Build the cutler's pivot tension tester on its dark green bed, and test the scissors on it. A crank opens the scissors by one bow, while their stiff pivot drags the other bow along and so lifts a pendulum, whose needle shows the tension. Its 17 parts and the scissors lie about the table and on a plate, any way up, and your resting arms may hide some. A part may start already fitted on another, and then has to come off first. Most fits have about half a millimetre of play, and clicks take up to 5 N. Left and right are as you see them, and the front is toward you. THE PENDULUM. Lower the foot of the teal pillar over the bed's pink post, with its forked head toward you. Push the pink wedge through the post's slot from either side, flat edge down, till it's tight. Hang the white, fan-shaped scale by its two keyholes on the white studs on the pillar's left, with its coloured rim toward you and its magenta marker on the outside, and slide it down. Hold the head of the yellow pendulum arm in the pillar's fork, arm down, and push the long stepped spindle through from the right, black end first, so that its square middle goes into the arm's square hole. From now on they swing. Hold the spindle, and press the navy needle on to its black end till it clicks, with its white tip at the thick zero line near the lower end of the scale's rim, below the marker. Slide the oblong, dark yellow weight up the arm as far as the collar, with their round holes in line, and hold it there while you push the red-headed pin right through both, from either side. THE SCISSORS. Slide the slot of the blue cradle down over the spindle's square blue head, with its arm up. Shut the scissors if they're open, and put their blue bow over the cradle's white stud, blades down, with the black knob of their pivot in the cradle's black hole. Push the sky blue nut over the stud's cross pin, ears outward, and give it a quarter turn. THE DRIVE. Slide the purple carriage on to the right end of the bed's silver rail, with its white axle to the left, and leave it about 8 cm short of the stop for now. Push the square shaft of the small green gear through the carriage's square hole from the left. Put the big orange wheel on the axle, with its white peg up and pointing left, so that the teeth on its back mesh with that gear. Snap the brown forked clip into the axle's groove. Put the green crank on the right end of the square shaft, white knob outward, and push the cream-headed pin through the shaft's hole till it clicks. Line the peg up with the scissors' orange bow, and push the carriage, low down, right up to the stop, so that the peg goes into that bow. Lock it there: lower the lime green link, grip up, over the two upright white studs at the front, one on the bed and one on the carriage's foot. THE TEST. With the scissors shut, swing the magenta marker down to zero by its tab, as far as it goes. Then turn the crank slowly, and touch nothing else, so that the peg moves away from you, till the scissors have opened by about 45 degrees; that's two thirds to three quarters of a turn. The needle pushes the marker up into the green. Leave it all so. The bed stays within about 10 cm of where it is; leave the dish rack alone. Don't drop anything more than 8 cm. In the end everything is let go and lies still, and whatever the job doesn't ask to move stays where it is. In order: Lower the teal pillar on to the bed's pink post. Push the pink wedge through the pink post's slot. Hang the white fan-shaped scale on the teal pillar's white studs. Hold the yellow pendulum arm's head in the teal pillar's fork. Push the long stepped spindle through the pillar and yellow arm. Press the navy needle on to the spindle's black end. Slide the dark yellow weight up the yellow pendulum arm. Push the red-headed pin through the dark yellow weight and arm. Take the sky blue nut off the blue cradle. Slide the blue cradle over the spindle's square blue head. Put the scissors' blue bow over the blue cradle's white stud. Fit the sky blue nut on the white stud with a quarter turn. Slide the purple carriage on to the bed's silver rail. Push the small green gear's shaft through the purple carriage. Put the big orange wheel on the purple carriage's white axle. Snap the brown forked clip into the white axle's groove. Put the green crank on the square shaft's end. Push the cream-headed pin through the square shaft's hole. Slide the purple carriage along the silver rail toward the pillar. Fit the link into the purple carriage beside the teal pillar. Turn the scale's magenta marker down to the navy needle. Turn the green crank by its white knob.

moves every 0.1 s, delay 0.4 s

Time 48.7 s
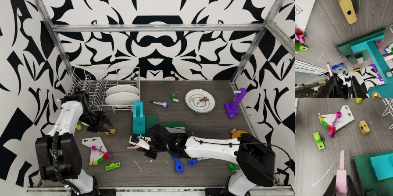C551 R496695335426565518517491598014 L458685355556583503527478594026

R525511547499482522490 L498499495497502500500
R514516551501485520490 L497499497
R508519551502488518490 L497498498
R500526544501490514490 L497498500
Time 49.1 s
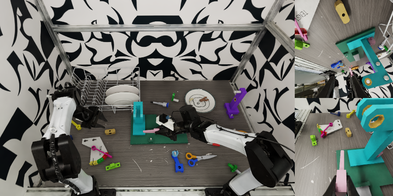C551 R518689357410543508509500600014 L453678355556582506526475593026

R496531538500492510490 L498499500
R494534530499494507490
R492535524498495505490
R490534517497496503490
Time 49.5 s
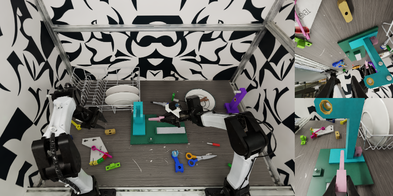C551 R522695378404529503503499600014 L453678355557582504527477593026

R489533512496497502490
R485533500495497501490
R482534492494496501490
R484529488493496500490
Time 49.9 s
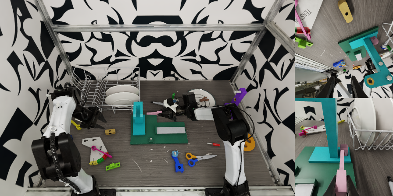C551 R519703390403524502501496600014 L453678354556583504528477593026

R490524489494497500490
R497518493495498499490
R500516495495499499490
R501517494495499499490
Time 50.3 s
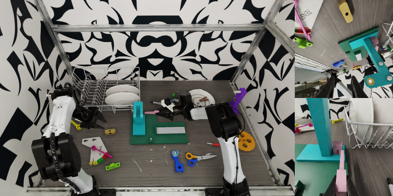C551 R515708392403523501500496600014 L453678354556583504528477593026

R501518494494499499490
R501517494495499499490
R501514495495499499490
R501507496
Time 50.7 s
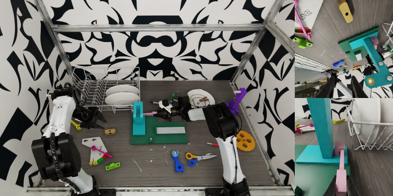C551 R513709391402522500499496600014 L453678354556583504528477593026

R501502497
R500500497
R500500497
R500500497
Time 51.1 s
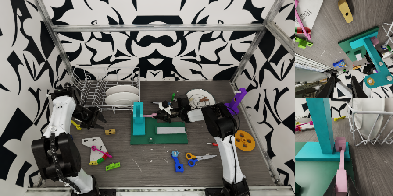C551 R513713391403523499499500600014 L453678354556583504528477593026

R500500498
hold
hold
hold
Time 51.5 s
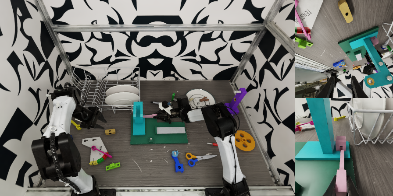C551 R513713390403523498498501600014 L453678354556583504528477593026

hold
R498500499
R497500499
R495501498499500501490
R493500497
R493501498
R495502498
